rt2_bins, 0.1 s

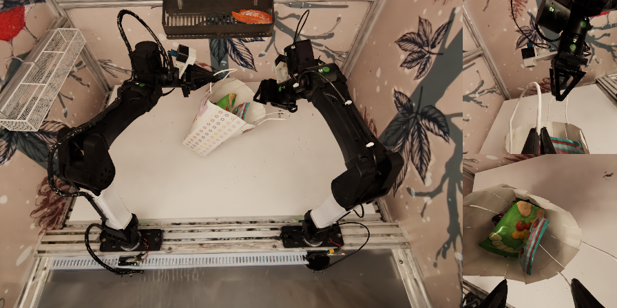R 358 -149 293, 46 47 -76, 14 -88 -46, 64. L 388 9 366, 3 -100 -4, -97 -2 -23, 5. Camera -182 -43 855, 52 0 -85, -2 -100 -2

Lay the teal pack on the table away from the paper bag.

0 129 132 121 131 133 122 77 128 128 128 128 128 128 251
